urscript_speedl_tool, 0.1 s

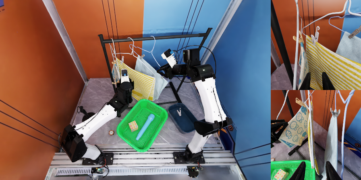R 150 437 526, -70 46 55, 62 1 78, 35. L -73 497 528, -15 1 99, 99 2 15, 21. Camera 877, 0 77 64, 100 0 0

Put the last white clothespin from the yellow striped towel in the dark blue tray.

speedl(in_tool([0.002, -0.008, 0.022, 0.05, -0.02, -0.01]), a=5) # right
rq_move(161) # right
speedl(in_tool([0.000, 0.000, 0.000, 0.00, 0.00, 0.00]), a=5) # left
rq_move(200) # left
